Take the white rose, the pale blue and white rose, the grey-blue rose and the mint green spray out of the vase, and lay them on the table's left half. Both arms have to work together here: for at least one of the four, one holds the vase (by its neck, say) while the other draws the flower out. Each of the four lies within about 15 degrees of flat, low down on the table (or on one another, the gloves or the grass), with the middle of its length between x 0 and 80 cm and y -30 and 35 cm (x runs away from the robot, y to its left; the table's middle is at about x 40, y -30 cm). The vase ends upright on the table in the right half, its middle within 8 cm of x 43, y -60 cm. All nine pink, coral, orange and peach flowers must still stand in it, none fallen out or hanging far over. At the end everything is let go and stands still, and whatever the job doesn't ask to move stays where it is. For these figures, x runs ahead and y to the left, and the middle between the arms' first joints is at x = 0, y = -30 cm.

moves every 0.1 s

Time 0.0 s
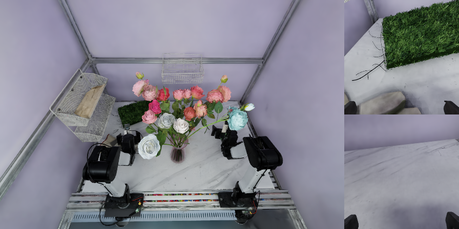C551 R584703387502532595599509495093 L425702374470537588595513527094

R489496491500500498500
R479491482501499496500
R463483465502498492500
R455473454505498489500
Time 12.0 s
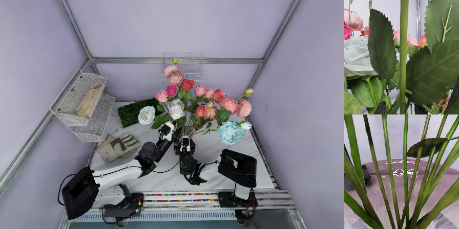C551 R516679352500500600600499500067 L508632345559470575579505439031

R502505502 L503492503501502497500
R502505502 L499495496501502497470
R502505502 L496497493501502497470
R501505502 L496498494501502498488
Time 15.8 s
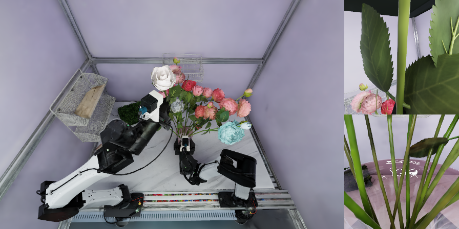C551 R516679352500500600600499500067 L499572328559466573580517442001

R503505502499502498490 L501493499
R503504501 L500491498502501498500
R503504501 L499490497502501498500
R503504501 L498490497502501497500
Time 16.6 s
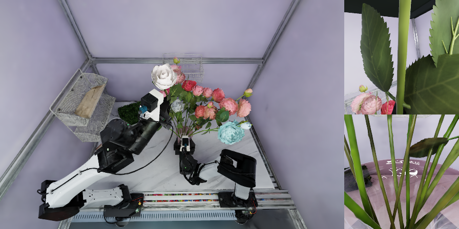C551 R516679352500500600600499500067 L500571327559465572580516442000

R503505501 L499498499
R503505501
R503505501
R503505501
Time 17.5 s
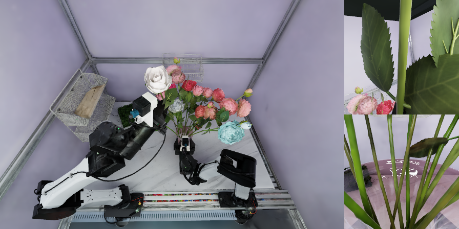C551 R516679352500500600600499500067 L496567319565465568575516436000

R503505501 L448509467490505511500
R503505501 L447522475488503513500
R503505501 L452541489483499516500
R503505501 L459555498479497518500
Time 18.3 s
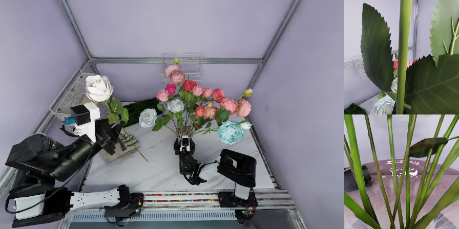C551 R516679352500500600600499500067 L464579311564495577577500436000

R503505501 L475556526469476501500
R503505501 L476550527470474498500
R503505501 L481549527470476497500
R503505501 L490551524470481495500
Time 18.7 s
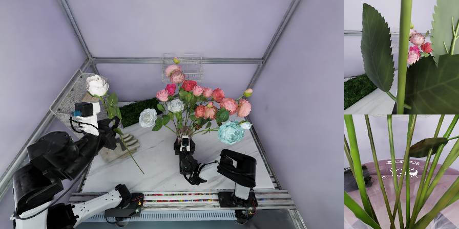C551 R516679352500500600600499500067 L453591320535516592593483468000

R503505501 L494555525470485495500
R503505501 L494557525470486495500
R503505501 L487564532468486497500
R503505501 L488571537466489499500
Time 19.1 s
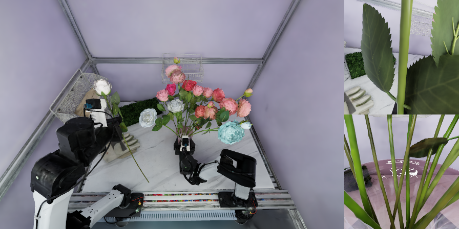C551 R516679352500500600600499500067 L448605329518539590596473493000

R503505501 L488577542466497501500
R503505501 L492579544468505502500
R503504501 L492576545472512500500
R503505501 L493570545475517499500
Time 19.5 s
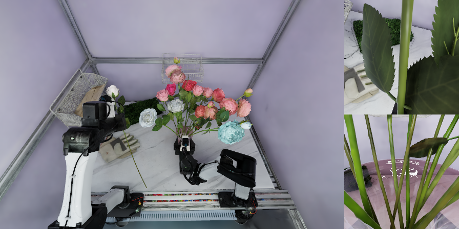C551 R516679352500500600600499500067 L443626344513565575596473506000

R503504501 L495566547479519497500
R503504501 L498564549481520496500
R502504501 L502563547484519495500
R503504501 L504564546485518496500
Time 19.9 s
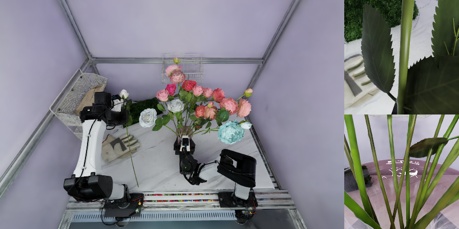C551 R516679352500500600600499500067 L440651363528582550595468498001

R502504501 L508565544485517497500
R502504501 L511565541485516497500
R503504501 L515565537487515498500
R502504501 L518566532487515499500
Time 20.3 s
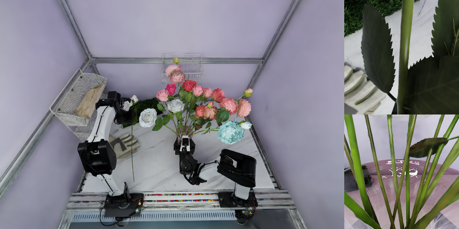C551 R516679352500500600600499500067 L443674377536588530593465492001

R502504501 L522570524487514499500
R503504501 L521572521486514499500
R502504501 L519572513487512499500
R502504501 L517569509488511499500
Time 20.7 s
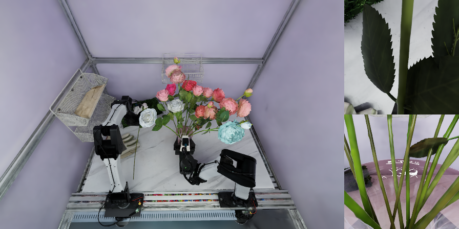C551 R516679352500500600600499500067 L449698384539591512591462485001

R502504501 L513557502490509499500
R502504501 L511546499492507499500
R502504501 L507534497495505499500
R502504501 L505527495496504499500
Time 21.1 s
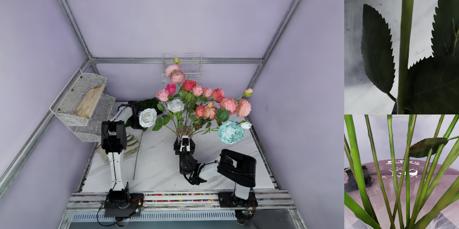C551 R516679352500500600600499500067 L452711387540591506591462482001

R502504501 L503520493496503499500
R502504501 L502517489494502499500
R502504501 L502514486493502499530
R502504501 L502512484493502499530
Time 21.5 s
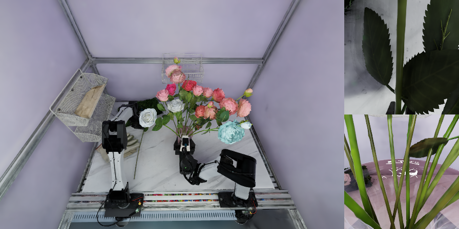C551 R516679352500500600600499500067 L453712388540591508590462480019

R502504501 L502511484493502499520
R502504501 L502511484492502499500
R502504501 L502511484492502499500
R502504501 L502511484492502499500
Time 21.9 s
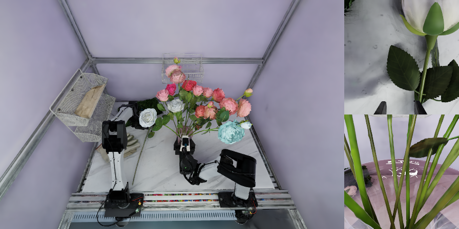C551 R516679352500500600600499500067 L453712388540591507590462480030

R502504501 L502511484492502499500
R502504501 L501510485493501499500
R502504501 L501508488494501499500
R502504501 L500505492496500499500
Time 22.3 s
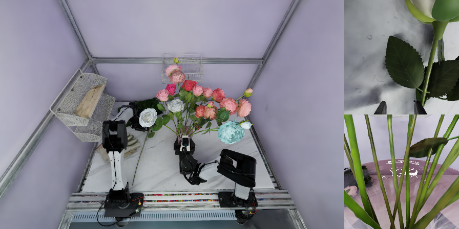C551 R516679352500500600600499500067 L453715385541591502590460481030

R502504501 L500502496
R502504501
R502504501
R502504501
R502504501
R502504501 L494487501503499500500
R502504501 L490474502505498500500
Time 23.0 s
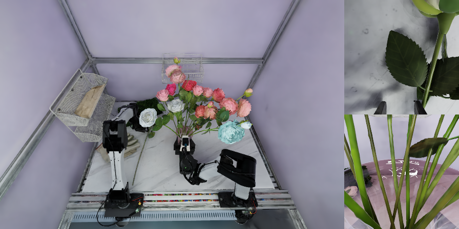C551 R516679352500500600600499500067 L453715384542591500589459482030

R502504501 L490461503513496500500
R502504501 L490449505521493500500
R502504501 L495446506528491499500
R502504501 L500450513533489498500
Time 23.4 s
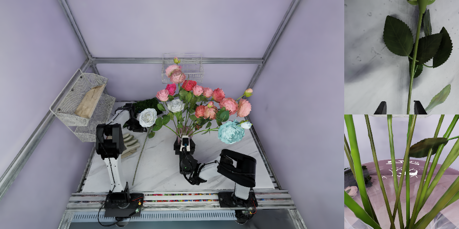C551 R516679352500500600600499500067 L452706379542590513590461481030

R502504501 L504459514534488496500
R502504501 L507464514535488496500
R502504501 L510461513536489495500
R502504501 L514454513538489494500
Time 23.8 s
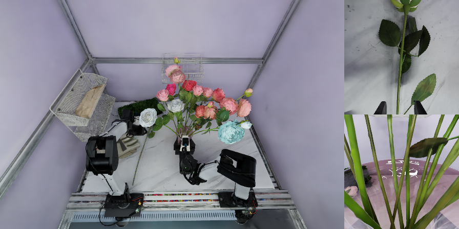C551 R516679352500500600600499500067 L454702374542583537591462482030

R502504501 L519448511540490493500
R502504501 L520444508540490491500
R502504501 L523440505540490490500
R502504501 L526436503541490488500
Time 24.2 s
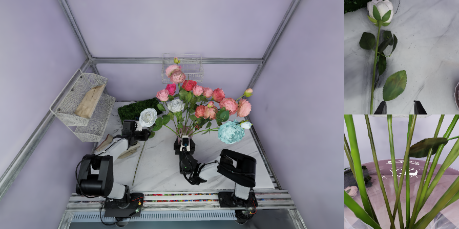C551 R516679352500500600600499500067 L462695368545566560589461476030

R502504501 L527434501541490487500
R502504501 L526433499542490486500
R502504501 L522432497542490485500
R502504501 L520430494542490484500
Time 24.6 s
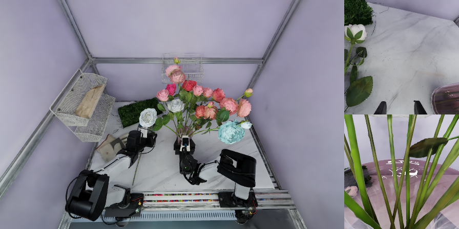C551 R516679352500500600600499500067 L473688361549542576586461466030

R502504501 L517427489541490483500
R502504501 L514423485541490481500
R502504501 L512422477540492479500
R502504501 L511422471539494478500
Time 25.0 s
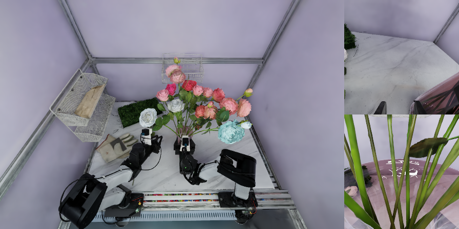C551 R516679352500500600600499500067 L481680354552518584582463457030

R502504501 L513425463536498478500
R502504501 L515427458534501478500
R502504501 L513433461530502481500
R502504501 L510440466526502483500
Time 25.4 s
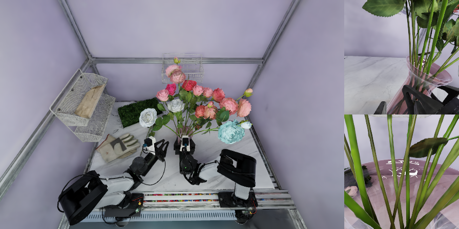C551 R516679352500500600600499500067 L492668339561489578572467439030

R502504501 L503449480521501485500
R502504501 L500457489517500487500
R502504501 L496465496513499489500
R502504501 L494468497511498490500
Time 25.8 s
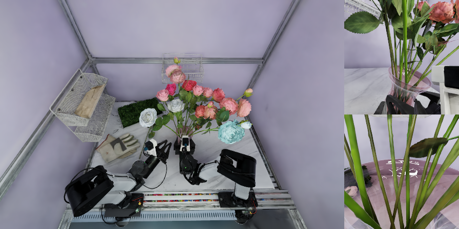C551 R516679352500500600600499500067 L495663336563478575569470434030

R502504501 L492470498509498490500
R502504501 L493473498508498491500
R502504501 L493476499507498492500
R502504501 L494478499506498493500
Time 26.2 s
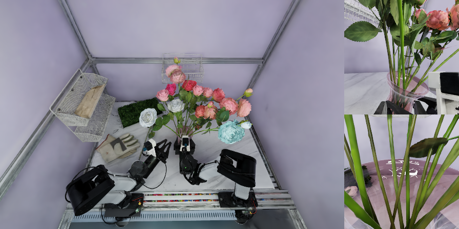C551 R516679352500500600600499500067 L494660335562474574568470433030

R502504501 L495480499505498493500
R502504501 L496484499504498495500
R502504501 L497487500503499496500
R502504501 L498492500502499498500
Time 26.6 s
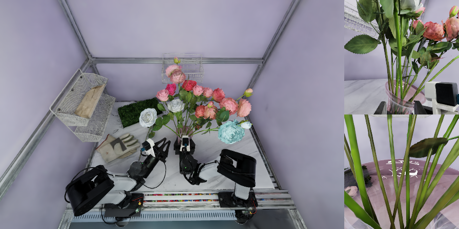C551 R516679352500500600600499500067 L493656335560468573567470432030

R502504501 L499497500
R502504501
R502504501 L500502501
R502504501 L501502501
R502504501 L501502500
R502504501 L501502500
R502504501 L501502501
R502504501 L501502501
R502504501 L501502501
R502504501 L501502500
R502504500 L509501509497501500500
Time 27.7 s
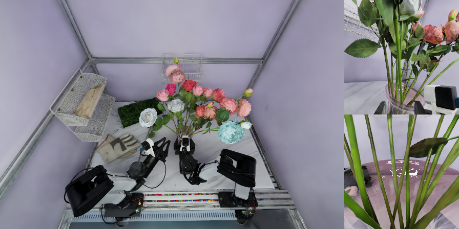C551 R516679352500500600600499500067 L493655335559467574567470432030

R502504501 L517500518496502500500
R502504501 L523497527495503499500
R502504501 L524496530494503499500
R502504501 L520493526496503498500
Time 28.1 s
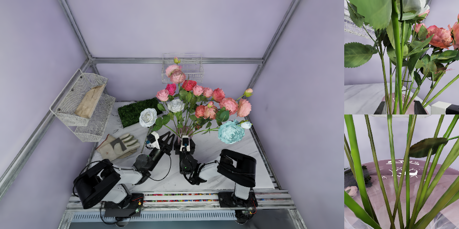C551 R516679352500500600600499500067 L500652343558467574567467433030

R502504501 L518491522498502498500
R502504501 L511498514498502499500
R502504501 L506503507
R502504501 L500507499498502500470
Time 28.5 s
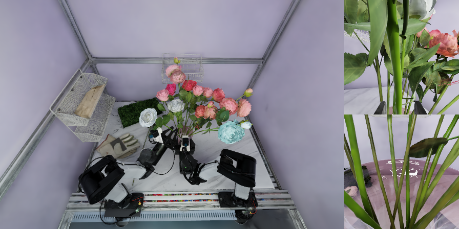C551 R516679352500500600600499500067 L503649348558466574566466433030

R502504500 L498508495498502500470
R502504501 L498508495498502501489
R502504501 L498508496
R502504501 L498508496
R502504500 L499508496
R502504501 L499508496
R502504501 L499508496
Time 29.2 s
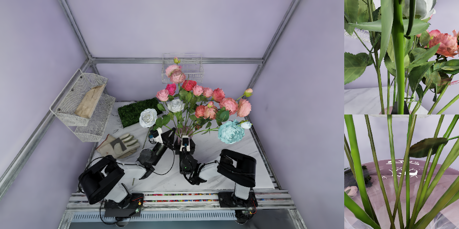C551 R516679352500500600600499500067 L503649348558466574566466433001

R502504501 L499508496
R503504501 L500507497
R503504501 L500507498
R503504501 L501507498
R503504501 L501507498
R503504501 L501507499
R503504501 L501506499
R503504501 L501506499
R503504501 L501506499
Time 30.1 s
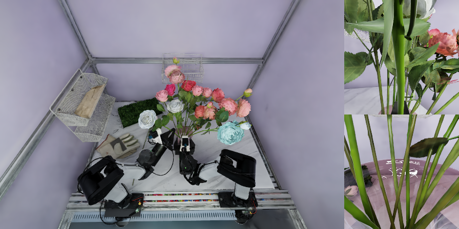C551 R516679352500500600600499500067 L502649347558466574565466432001

R503504502 L501506499
R504504502 L501506499
R504504502 L501506499
R504504502 L500510501493501505499
R504504502 L499515502488502510499
R504504502 L494503500488502510499
R506504502499503499490 L490491499490502509499
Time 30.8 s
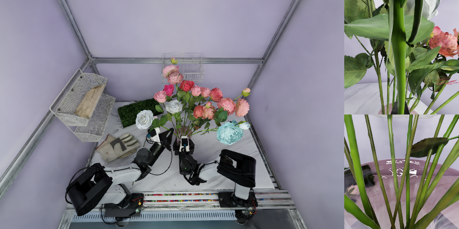C551 R515679352498500600600498502067 L499647346560471575566464433002

R508505502498505500490 L487478498492502506499
R508505502498505500490 L485470499493502504499
R508504502499505499490 L482462500494502502499
R507504502499504499490 L479456500494502501499
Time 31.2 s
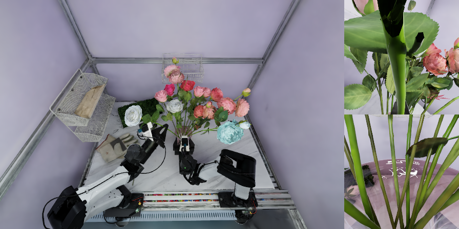C551 R515679352498500600600499502067 L492635344561473575564462434002

R507504501499504499490 L478450499495502500499
R507504501499504499490 L477443497496502500499
R507504501499504499490 L476435495498502499499
R507504501499504499490 L474429494500502498499
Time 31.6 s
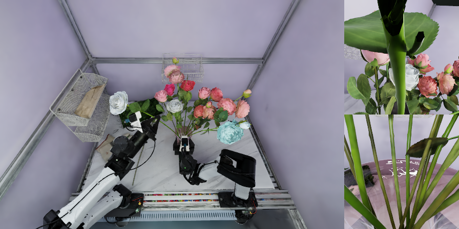C551 R515679352498500600600499502067 L483616343561473575563459434002

R507504501499504499490 L470422492506499496499
R507504501499504499490 L468419490511497495499
R507504501499504499490 L479443491509498496499
R507504501499504499490 L490466493506499498499
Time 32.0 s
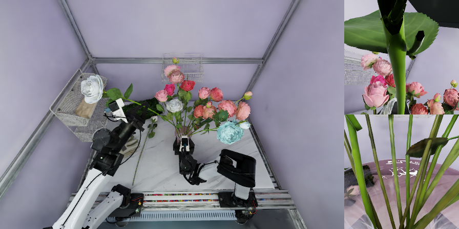C551 R515679352498500600600499502067 L474595341557463574563462432002

R507504501499504499490 L497484496503500499499
R507504501499504499490 L498488498
R507504501499504499490 L497486498503499499499
R507504501499504499490 L497485498504498499499
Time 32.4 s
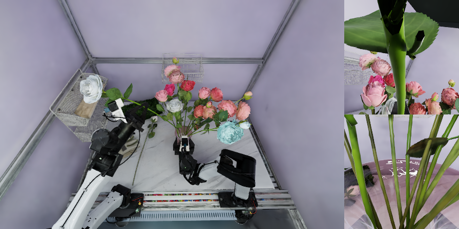C551 R515679352498500600600499502067 L474595340558464573562461432002

R507504501499504499490 L496485498504498499499
R507504501499504499490 L497488498503499499499
R507504501499504499490 L498493498
R507504501499504499490 L499497500
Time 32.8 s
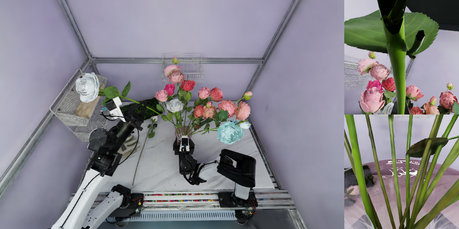C551 R515679352498500600600499502067 L473592340557462573562462431002

R507504501499504499490
R507504501499504499490
R507504501499504499490
R507504501499504499490 L499498499
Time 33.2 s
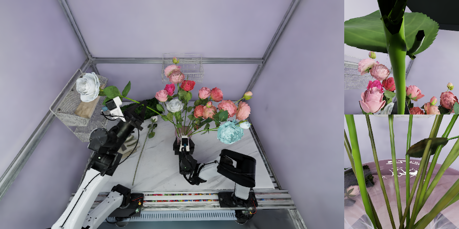C551 R515679352499500600600499501067 L473592340557462573562462431002

R507504501499504499490 L499498499
R507504501499504499490
R507504501499504499490
R507504501499504498490
R507504501499504498490
R507504501499504499490 L498498495500503501499
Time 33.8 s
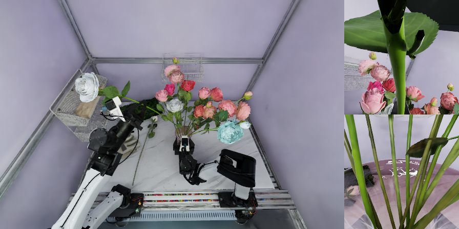C551 R515679352499500600600499501067 L473592340557462573563463431002

R507504501499504499490 L495495491500506501499
R507504501499504499490 L493496483498512504499
R507504501499504498490 L494499478495517506499
R507504501499504498490 L498508474489522509499
